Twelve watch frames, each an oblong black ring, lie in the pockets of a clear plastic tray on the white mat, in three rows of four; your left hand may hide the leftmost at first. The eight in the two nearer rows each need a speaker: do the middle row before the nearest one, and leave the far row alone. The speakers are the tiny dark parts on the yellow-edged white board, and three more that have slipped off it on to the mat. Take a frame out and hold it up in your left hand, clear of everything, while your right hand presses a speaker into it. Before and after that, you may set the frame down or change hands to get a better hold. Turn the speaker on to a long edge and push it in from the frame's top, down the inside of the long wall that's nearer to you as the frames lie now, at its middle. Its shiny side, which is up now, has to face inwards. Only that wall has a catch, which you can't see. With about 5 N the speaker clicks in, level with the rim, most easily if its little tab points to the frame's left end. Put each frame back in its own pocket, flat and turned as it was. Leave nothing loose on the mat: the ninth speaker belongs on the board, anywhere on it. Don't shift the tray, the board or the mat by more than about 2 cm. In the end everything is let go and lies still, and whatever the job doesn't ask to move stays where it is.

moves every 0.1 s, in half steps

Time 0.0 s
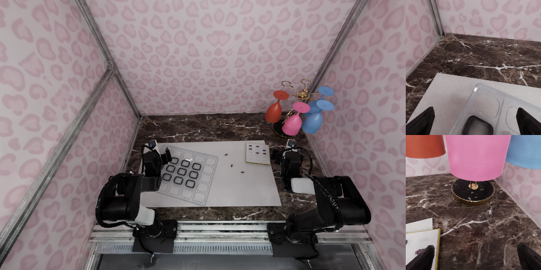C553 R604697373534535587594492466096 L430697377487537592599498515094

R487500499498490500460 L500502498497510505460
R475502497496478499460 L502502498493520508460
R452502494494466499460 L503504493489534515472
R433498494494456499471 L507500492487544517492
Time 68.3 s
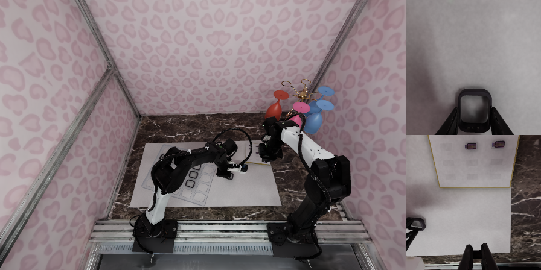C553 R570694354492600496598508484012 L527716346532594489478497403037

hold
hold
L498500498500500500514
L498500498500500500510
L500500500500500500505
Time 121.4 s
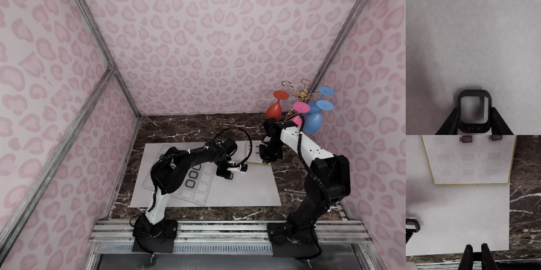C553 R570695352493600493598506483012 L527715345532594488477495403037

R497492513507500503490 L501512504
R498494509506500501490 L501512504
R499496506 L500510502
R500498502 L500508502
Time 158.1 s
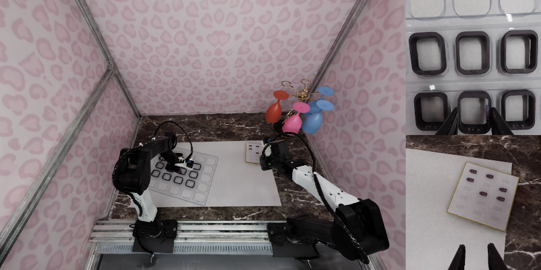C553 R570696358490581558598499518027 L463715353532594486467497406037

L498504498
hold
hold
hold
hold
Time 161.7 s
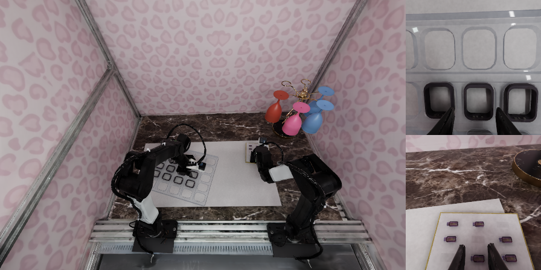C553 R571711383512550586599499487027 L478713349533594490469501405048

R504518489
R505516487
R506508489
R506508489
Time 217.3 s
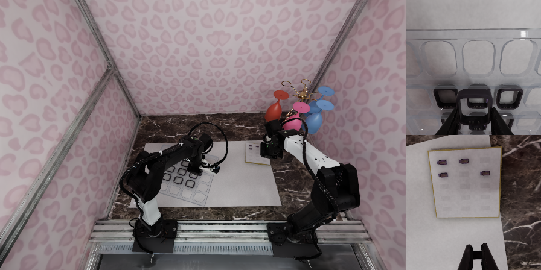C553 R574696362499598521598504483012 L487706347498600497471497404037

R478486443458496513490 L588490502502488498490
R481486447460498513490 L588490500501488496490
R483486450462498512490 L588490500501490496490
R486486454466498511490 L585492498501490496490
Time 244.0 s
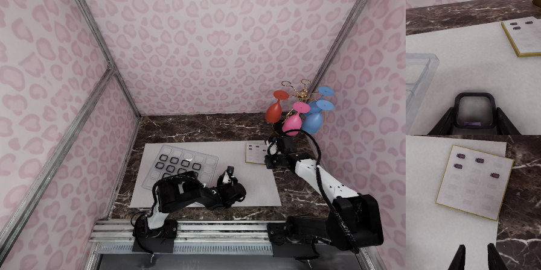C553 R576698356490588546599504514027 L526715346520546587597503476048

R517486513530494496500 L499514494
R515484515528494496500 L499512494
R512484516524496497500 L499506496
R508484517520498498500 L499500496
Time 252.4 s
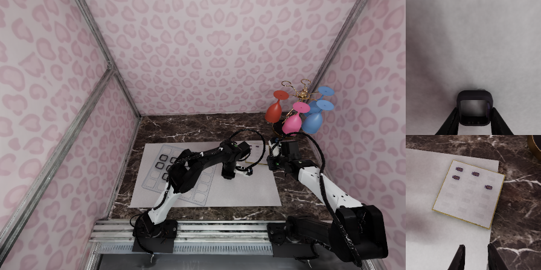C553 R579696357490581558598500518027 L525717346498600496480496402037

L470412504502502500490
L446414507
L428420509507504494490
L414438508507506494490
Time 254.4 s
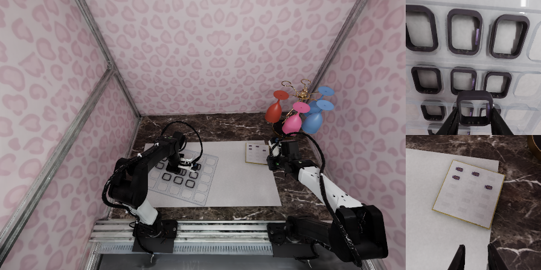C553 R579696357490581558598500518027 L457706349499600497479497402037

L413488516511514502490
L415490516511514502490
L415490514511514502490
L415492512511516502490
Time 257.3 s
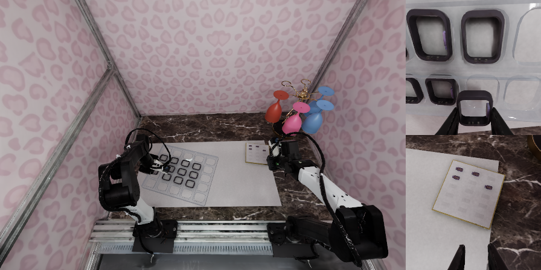C553 R579696357490581558598500518027 L424711352500600503471503404037

L500512492492498500490
L500510492494498499490
L500510492494498499490
L500510492494498499490
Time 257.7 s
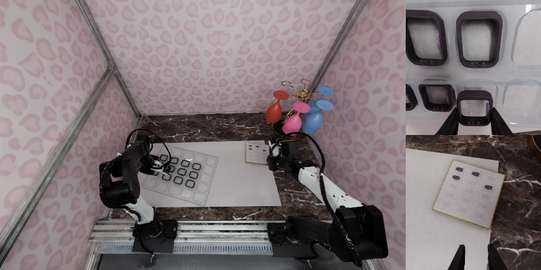C553 R579696357490581558598500518027 L424713351500600500471500404037

L500510492494498499490
L501510494494498499490
L501508494494498499507
L501510494494498499500
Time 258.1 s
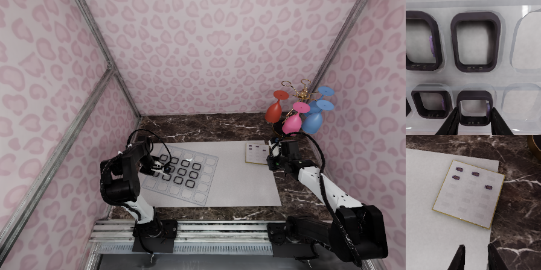C553 R579696357490581558598500518027 L424715351501600498471498404037

L501508494
L501506494494498499500
L501504496
L501502496
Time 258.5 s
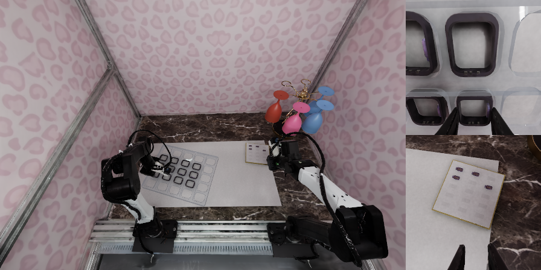C553 R579696357490581558598500518027 L424717350501600495471496405037

hold
L500496498
L500496498
L500496498
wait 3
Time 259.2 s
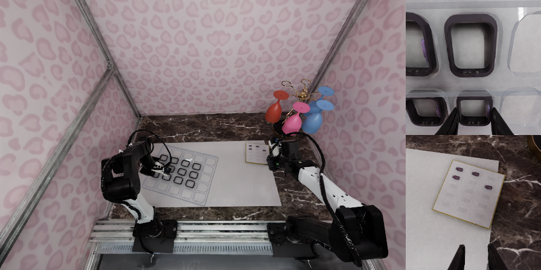C553 R579696357490581558598500518027 L424716350501600495471495404037

hold
hold
hold
hold
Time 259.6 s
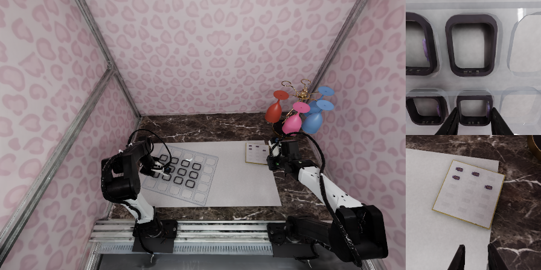C553 R579696357490581558598500518027 L425716350501600494471495404037

L500500500502500502514
L500500500502502502511
L500500500502502502506
hold
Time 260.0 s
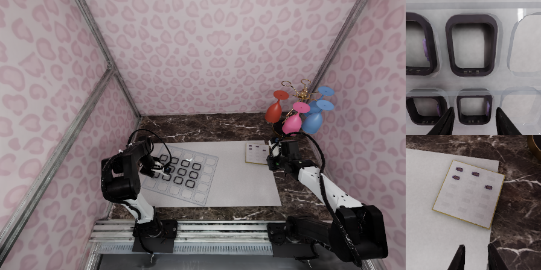C553 R579696357490581558598500518027 L425716350501600494471495404048

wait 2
R493506514508506500500 L498486502504500501500
R484510530516512501500 L497472507507500503500
R473518555525518501500 L507454505506498489500
R465530567529522500500 L516442501501494475500
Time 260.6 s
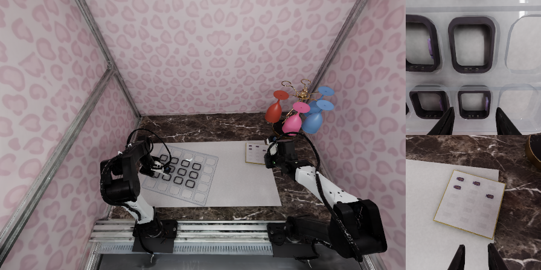C553 R576697363492577563599499515027 L425713350503600496472497404048

R474526561527520501500 L520448500498494472500
R475516567529522502500 L545462493497500468500
R475508575533524503500 L572476481495508464500
R468512580533524503500 L587480476494510462500
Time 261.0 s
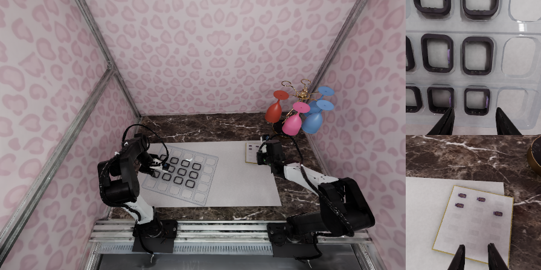C553 R570703372497571570600497507027 L429709349516599495473499404048

R464514583535524503500 L583494478498510470500
R469500584539526502500 L572504481498506480500
R473488583542524504500 L556514482499502486500
R483476563536520505500 L536508497502498491500
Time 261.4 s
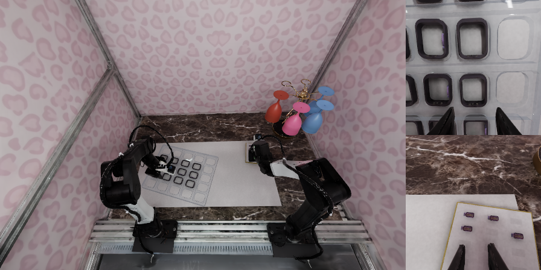C553 R565709382504563578600496499027 L439710345524597491468499405048

R489482547532518506500 L521510504505496493500
R493492534527516504500 L512510510505496495500
R490504529523514503500 L510512508505498495500
R490508522521512502500 L510512508505500495500
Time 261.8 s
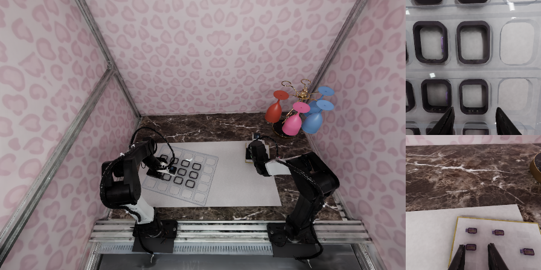C553 R564711387508556583600497493027 L440712345524597492470500405048

R492500518519512502500 L510510508
R495496513517508503500 L509508506
R496498509513506503500 L509504506
R497504507511506502500 L511504504
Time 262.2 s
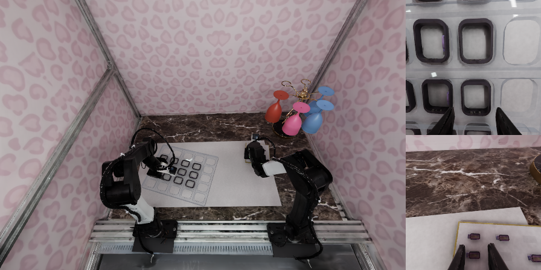C553 R563712389510551585599497490027 L440713346524597493470501405048

R498510502507504503500 L511504502
R498510500504504501500 L511504502
R498504498504504501500 L508504500
R500500498504504501500 L506504501
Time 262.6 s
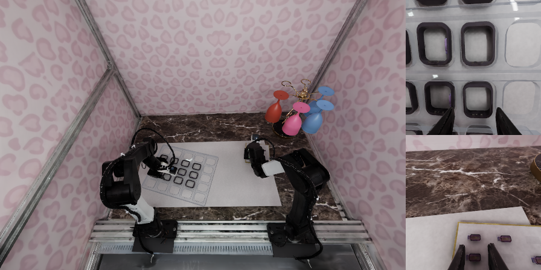C553 R563713390510551586599498490027 L441713346526596494469502405048

R499500496504504501500 L504504499
L502504498
R499502496
R499504496
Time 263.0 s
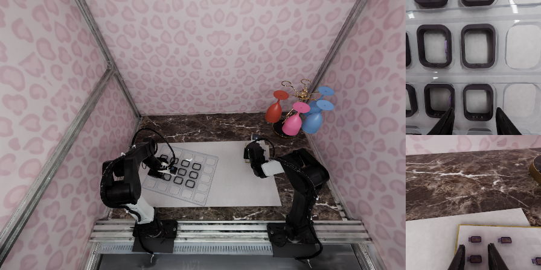C553 R563712390511549586599498489027 L441713346527596494469502405048

R501506494
R501506494
R503506493
R503506493
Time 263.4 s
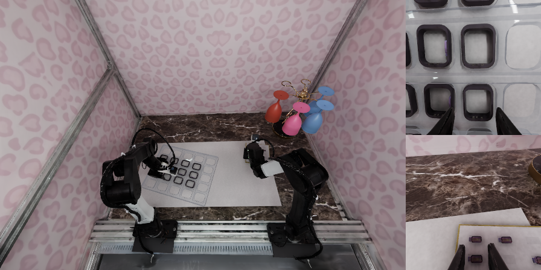C553 R563713390511548587599499488027 L441713346527596494469502405048

R501506496
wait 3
R500508498 L498504498498498500500
R497514496500502500500 L500506498496498501500
R497518496500504500500 L500508498
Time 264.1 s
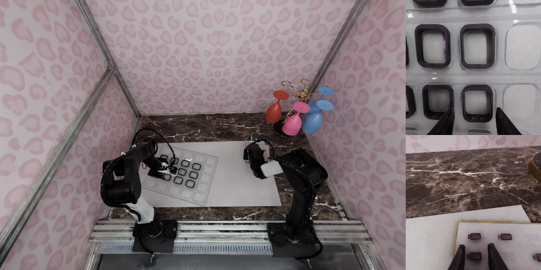C553 R563714389512549586599498488027 L441714346527596493469502405048

R497516496 L500510498494500501500
R500510500 L499512496494500499500
R502508502 L499516494492500500500
R502508500 L500510498
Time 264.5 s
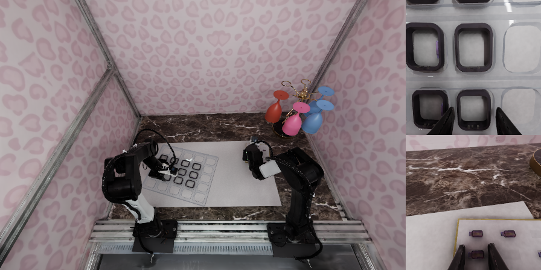C553 R563716389513548587599499486027 L441716345527596489470498405048

R502508500
R502508498
R502508498
R501508496
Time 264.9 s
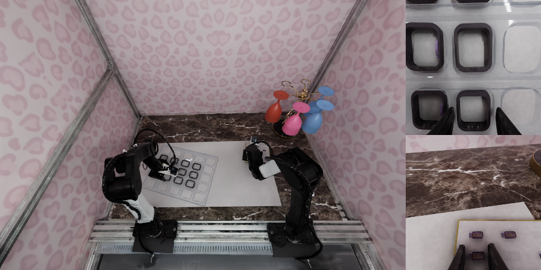C553 R563716390513548587599499486027 L441716345527595489470497405048

R501508496
R501508496
R501506496
R501506496
R501506496
R501506496
R501506496
R501506496
R501506496
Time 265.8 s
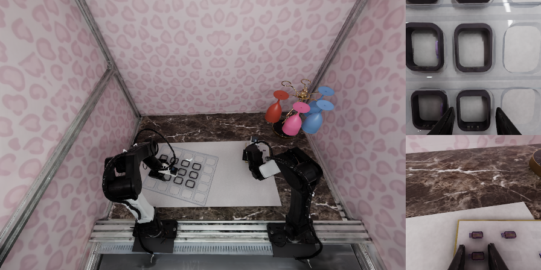C553 R563716390513548587599499486027 L441716345528595488470497405048

R501506496498500498485 L498500500500500502460
R501506496498500498485 L498500500500500502460
R502506498498500498489 L497500495498500502464
R506506499 L497500495498500502464
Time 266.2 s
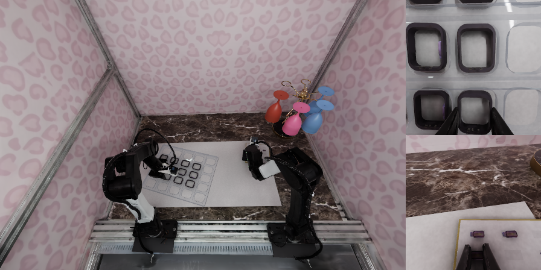C553 R562716389512548587599499486015 L442716346528595489470498405037

R506506499 L497500495498500502464
R504506499 L497500495
R504488497498500498484 L497494496
R502470498498500498484 L498488498502500502490
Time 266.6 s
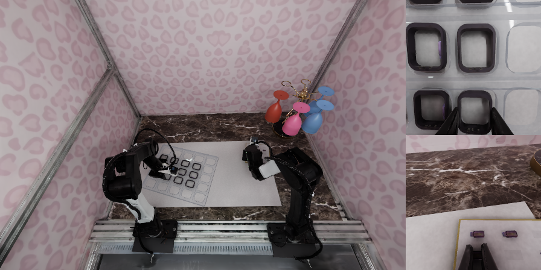C553 R562716389512548587599499486012 L442716346528595489470498405037

R502454498498500498488 L498478500504500501490
R502440500498500500488 L496468503509500502490
R499428506493500504488 L496450503509500502490
R495416515488500509490 L499434504508500500490
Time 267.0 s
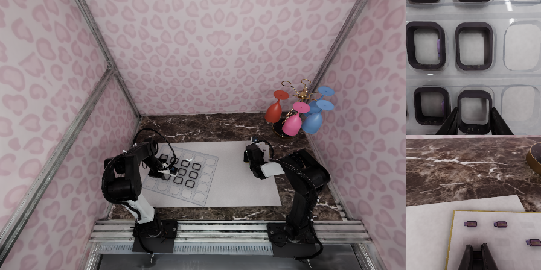C553 R564715386515556581599494487012 L441714345526596489470498405037

R491400514481500516490 L531424504506498499490
R491396508474500520490 L563420507505498497490
R498416488470500521490 L589436504
R501438473469500519490 L594454501503494495490
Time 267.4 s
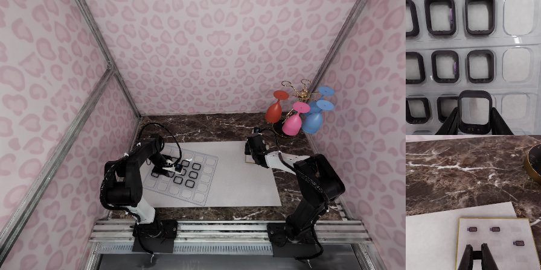C553 R564704386512568572599497486012 L450707346524597489467498406037

R502458461469498517490 L594468501501488496490
R498462472481498514490 L567472506503488495490
R498450480485500515490 L568472512507488492490
R495440485487500517490 L575474519509488492490
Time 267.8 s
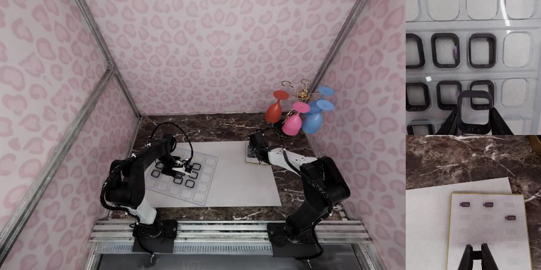C553 R565706378511581557599495487012 L460707343522597487469494405037

R497432484488500519490 L592474522511490492490
R495434495495500517490 L578476522511492492490
R496440489493500518490 L577480525508488490490
R495444487490500519490 L581484524506488491490
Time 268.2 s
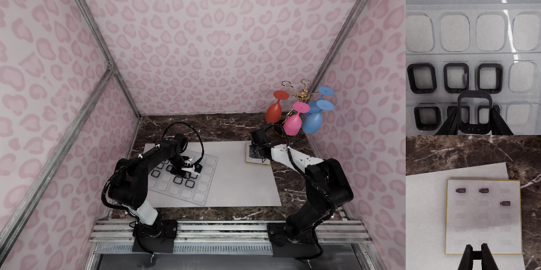C553 R567705372509588546599497487012 L472706343522597488470495405037

R496440482488502519490 L597482525506490491490
R494438493495502517490 L580480522508492490490
R494442489493502518490 L578480522508490490490
R495444485490500519490 L582482522506490491490
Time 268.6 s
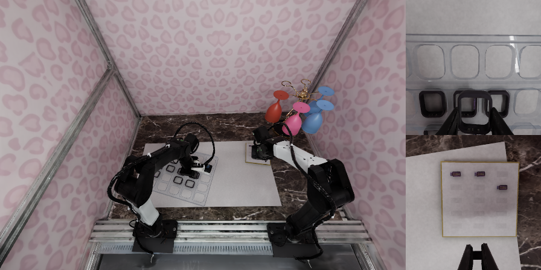C553 R568703367506594534599498487012 L483707343522597488472494404037

R498442482488502519490 L599482524506492491490
R496444493493502518490 L582482522508494490490
R495450487491500516490 L580480520508492490490
R494452481489500517490 L584480519506490491490
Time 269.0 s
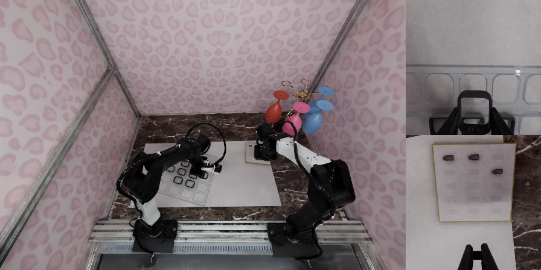C553 R569701362504597523599500485012 L494707343522597488473494404037

R495452478485500517490 L601480524506492491490
R496456489491500514490 L584482519506494491490
R496460489489498515490 L581482518506492491490
R495466485485498515490 L583482517504492491490
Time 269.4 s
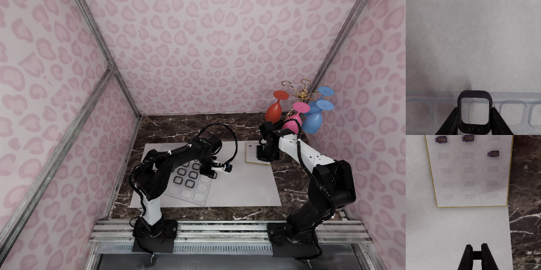C553 R570698358500599513599502483012 L506708344522597489474495404037

R496468482481498516490 L600482520504492491490
R494470489486496513490 L582482513504494489490
R492470491486496513490 L575488507502494491490
R491470494488496513490 L567492508502494491490
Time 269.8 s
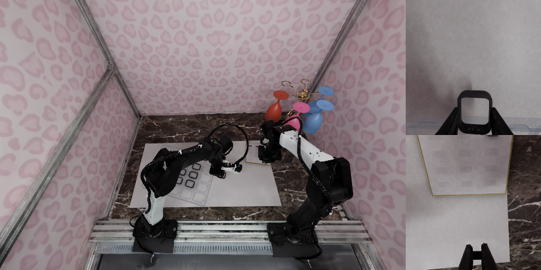C553 R571698354497600501598503483012 L518709344522597489475495403037

R493472497489498515490 L575496515502494491490
R492474502495498513490 L558492512502496491490
R491474506501498512490 L543498509504496491507
R490474510504498509490 L529502512504496491500
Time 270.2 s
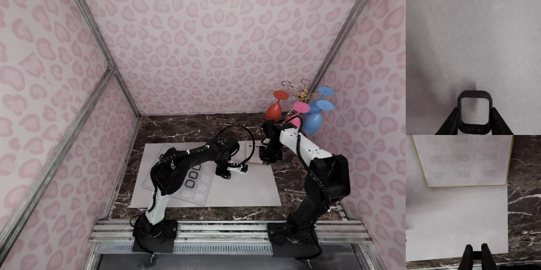C553 R571697352495600493598503482012 L524712344521597489477494403037

R489472517508498509490 L530506514504496489500
R490474519508498509490 L527512511504498489500
R490474520510498508490 L526510509504500489500
R491480516508498509490 L522506508504500491500
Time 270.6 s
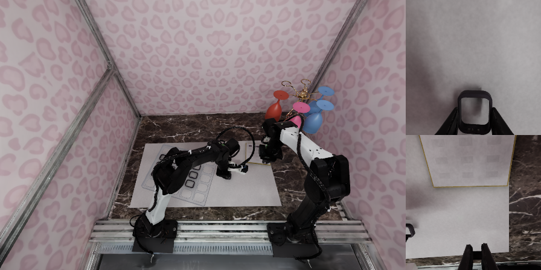C553 R571695353493600494598506483012 L525715345522597490479494402037

R494488509505498505490 L522506508502500491500
R497492505 L520508508502500491500
R499492504 L516510507502500491500
R499494504 L515504505502500491500
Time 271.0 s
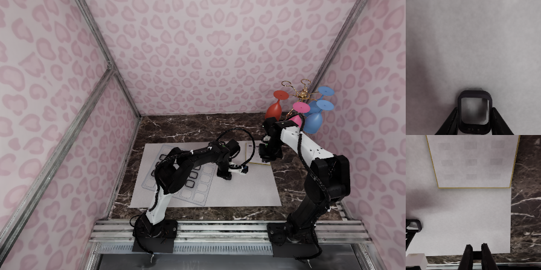C553 R570695354492600495598508484012 L525717345522597490479495402037

R500496502 L516498507502502491500
L518494507502502491500
L515494505502502491500
L516494507502502491500
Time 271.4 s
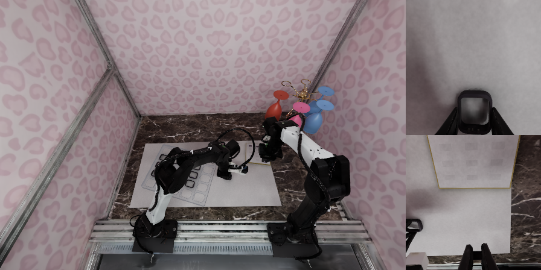C553 R570694354492600496598508484012 L525717345522597490479495402037

L515494505502502491500
L513496503501502494500
L511496502
L508496498
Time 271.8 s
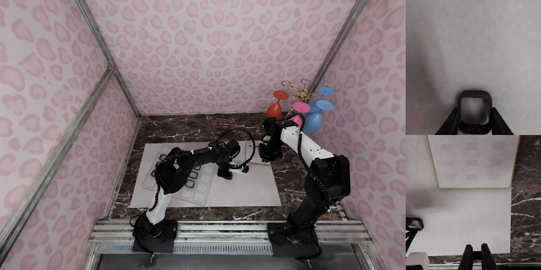C553 R570694354492600496598508484012 L526717346524597491479496402037

L506496499
L506494501
L504496501
L502496502
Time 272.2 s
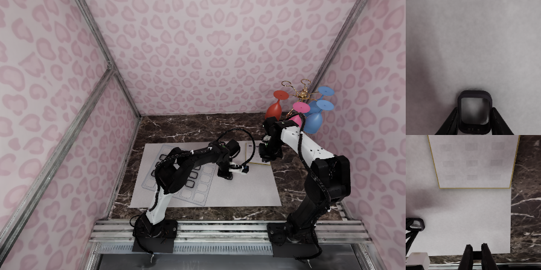C553 R570694354491600496598508484012 L527717345525596490478496402037

L503496504
L503496504
L503496504
hold
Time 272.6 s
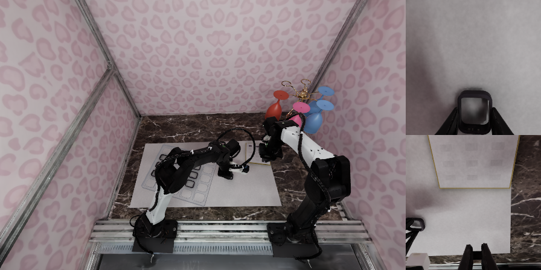C553 R570694354491600496598508484012 L527717346525596490478496403037

hold
hold
hold
L500500500502498500514
L498500500502498500510
